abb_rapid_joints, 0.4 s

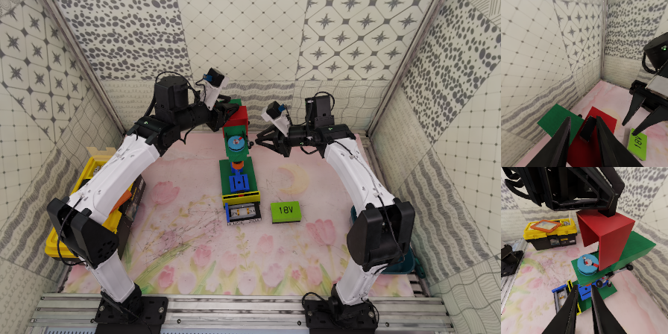R joints 13 101 98 -37 -55 -36, 405 -67 326, 24 90 -37, 97 -26 1, 19. L joints -27 102 108 -22 18 13, 457 19 411, 67 -70 -24, -74 -66 -12, 36. Camera -120 -50 883, 60 2 -80, 2 -100 0
T_ROB_R: MoveAbsJ [13.0,100.6,97.9,-37.1,-55.1,-35.7], vmax, fine, tool0;
T_ROB_R: g_MoveTo 19.4;
T_ROB_L: MoveAbsJ [-27.1,102.2,108.3,-21.6,18.5,13.0], vmax, fine, tool0;
T_ROB_L: g_MoveTo 35.6;

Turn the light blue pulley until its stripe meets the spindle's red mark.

T_ROB_R: g_MoveTo 20.1;
T_ROB_L: MoveAbsJ [-23.6,110.5,118.1,-25.8,22.3,-8.7], vmax, fine, tool0;
T_ROB_L: g_MoveTo 34.6;
